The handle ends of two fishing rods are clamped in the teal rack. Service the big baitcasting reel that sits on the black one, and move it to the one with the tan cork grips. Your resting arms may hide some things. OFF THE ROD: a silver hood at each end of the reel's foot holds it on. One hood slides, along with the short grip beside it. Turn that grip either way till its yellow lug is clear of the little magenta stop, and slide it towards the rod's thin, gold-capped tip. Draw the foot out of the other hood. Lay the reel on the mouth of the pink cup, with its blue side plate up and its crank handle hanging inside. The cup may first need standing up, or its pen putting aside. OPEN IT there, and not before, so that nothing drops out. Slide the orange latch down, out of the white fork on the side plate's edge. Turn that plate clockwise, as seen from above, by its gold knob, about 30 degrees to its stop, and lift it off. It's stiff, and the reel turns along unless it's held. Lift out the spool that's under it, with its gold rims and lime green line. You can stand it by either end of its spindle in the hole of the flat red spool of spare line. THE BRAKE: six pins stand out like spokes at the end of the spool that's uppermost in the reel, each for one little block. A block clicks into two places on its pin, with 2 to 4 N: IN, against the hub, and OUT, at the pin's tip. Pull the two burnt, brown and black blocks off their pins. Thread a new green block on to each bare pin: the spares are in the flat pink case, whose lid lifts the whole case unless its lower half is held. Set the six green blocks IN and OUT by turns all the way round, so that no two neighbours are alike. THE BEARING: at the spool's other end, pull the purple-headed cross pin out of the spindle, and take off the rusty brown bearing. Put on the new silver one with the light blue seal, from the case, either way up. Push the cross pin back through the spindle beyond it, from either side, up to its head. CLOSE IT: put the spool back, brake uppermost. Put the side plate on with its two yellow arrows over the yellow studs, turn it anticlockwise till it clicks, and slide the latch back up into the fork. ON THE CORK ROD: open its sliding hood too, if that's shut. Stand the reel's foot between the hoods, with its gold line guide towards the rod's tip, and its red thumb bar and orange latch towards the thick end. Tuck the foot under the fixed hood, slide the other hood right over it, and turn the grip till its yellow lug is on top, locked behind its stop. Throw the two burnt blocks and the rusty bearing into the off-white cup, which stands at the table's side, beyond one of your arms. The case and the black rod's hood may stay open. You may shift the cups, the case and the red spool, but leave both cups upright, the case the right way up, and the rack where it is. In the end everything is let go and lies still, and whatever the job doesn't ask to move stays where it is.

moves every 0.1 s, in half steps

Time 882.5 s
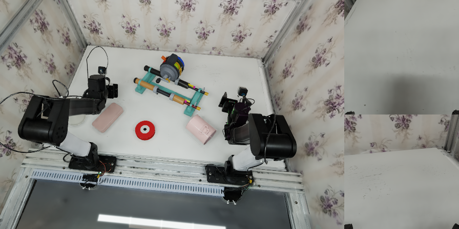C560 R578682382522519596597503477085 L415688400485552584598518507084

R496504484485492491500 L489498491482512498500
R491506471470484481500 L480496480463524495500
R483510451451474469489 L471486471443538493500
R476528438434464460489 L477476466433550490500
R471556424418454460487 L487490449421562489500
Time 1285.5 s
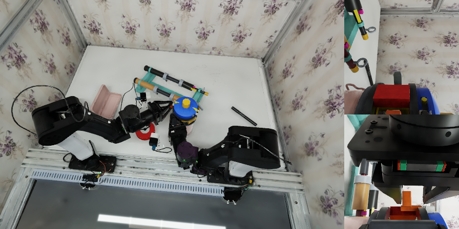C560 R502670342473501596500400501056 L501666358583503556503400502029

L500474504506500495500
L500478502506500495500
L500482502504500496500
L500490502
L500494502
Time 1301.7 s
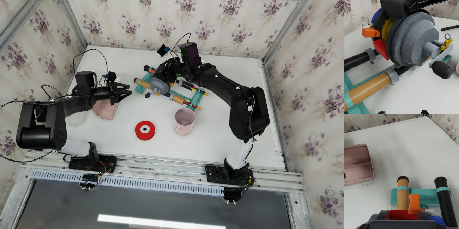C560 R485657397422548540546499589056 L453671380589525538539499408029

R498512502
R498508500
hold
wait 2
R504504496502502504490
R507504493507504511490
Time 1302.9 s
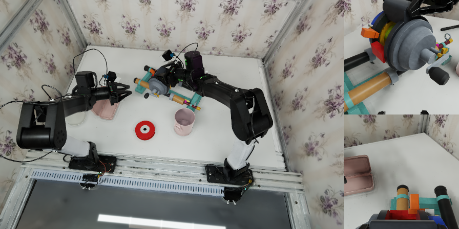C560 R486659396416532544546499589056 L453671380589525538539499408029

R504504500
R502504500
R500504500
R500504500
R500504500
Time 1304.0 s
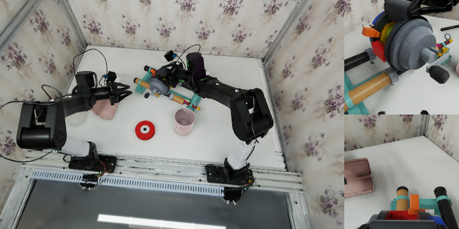C560 R487659396416530545547500588057 L453671380589525538539499408029

R499502494
R501504494
R505510493495502494491
R505514493493502493491
R507516493493502493495
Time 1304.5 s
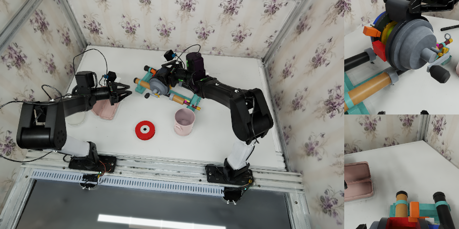C560 R486657396415528545546498589060 L453671380589525538539499408029

R507516493493502493500
R505514493493502495500
R504514496493502495500
R502514496494500497514
R500510498496500498514
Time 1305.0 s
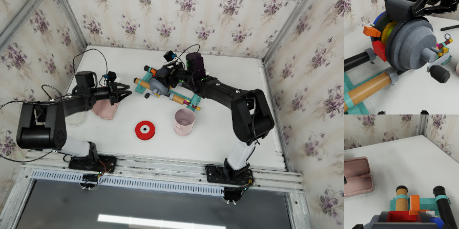C560 R487658396417531545547499588070 L453671380589525538539499408028

R500504498498500500508
hold
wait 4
R520480494
R539462486
R570456473489498489495
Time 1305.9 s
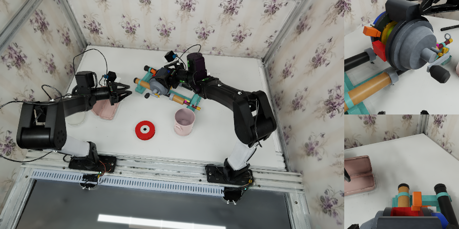C560 R489656394417532545547499588073 L453671380589525538539499408028

R593458465476496480495
R607508460454492462486
R608558454439486452489
R603616444429484447486
R598658436420482445491
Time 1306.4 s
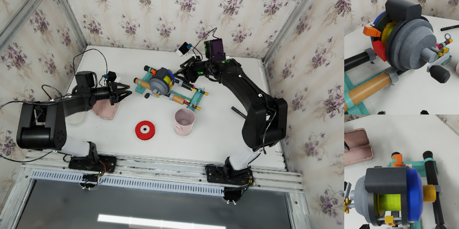C560 R509655391427558536548506588053 L453671380589525538539499408028

R584674434425484453491
R575658441436486460495
R548620451457488472500
R525592465472490481500
R506574477483494490500
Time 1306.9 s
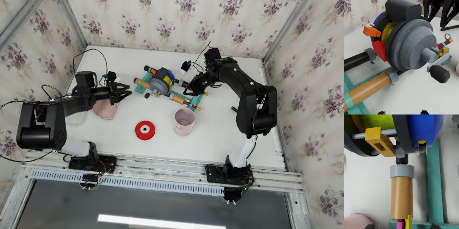C560 R519678384440579512546522586047 L453671380589525538539499408028

R498572480487496493500
R495556486490498497500
R493538495494498499500
R496524502
R498520500494500501500
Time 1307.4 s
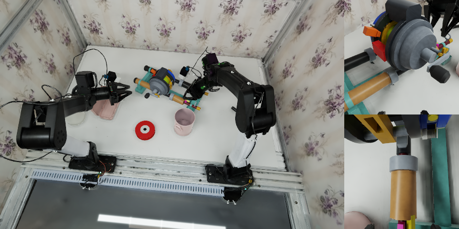C560 R519683382441580510545523586047 L453671380589525538539499408028

R500522496492500499500
R499522494490500499500
R499520494490500499500
R499512494492500501500
R499502494
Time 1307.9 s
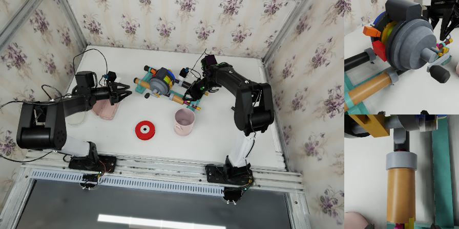C560 R519686382441581508545525586047 L453671380589525538539499408028

R500496496
R500496498
R500496498
R498496500
R498494500
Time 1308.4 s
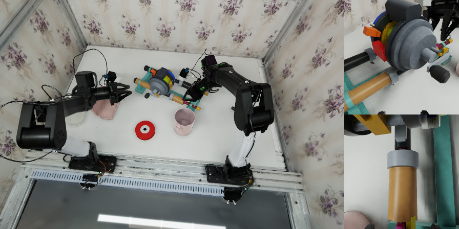C560 R519687382442581507545526585047 L453671380589525538539499408028

R498496502
R498494502
R500496502
R500496504
R500496504
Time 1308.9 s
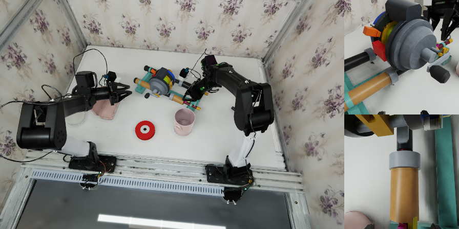C560 R518686382441580507545526585047 L453671380589525538539499408028

R500498504
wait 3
R496512498
R494526499
R491538495
R487548493
